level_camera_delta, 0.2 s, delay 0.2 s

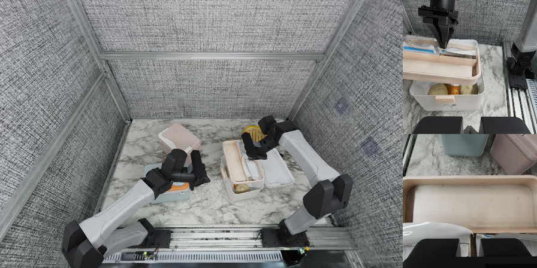R 236 705 420, -54 84 0, -14 -9 99, 1. L 27 682 302, 89 43 16, 18 -2 -98, 0. Camera 900, 0 77 63, 100 0 0

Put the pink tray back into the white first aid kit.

R499519492500494501499 L500500500500500500500
